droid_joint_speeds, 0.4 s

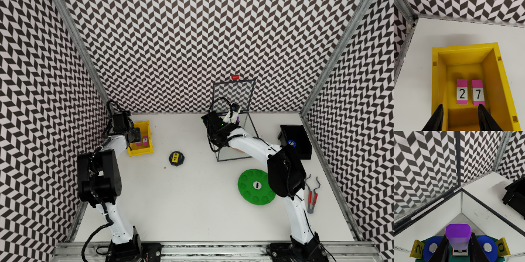R joints 36 127 106 -31 61 48, 506 -109 188, 76 -54 -37, -57 -82 1, 21. L joints 10 108 73 -10 2 2, 500 385 109, 68 9 -72, 13 -99 0, 42. Camera -117 62 886, 63 1 -77, 0 -100 -1

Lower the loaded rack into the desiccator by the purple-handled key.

[0.00, 0.00, -0.01, 0.00, 0.00, 0.00, 0.95, 0.00, 0.00, 0.00, 0.00, 0.00, 0.00, 0.55]
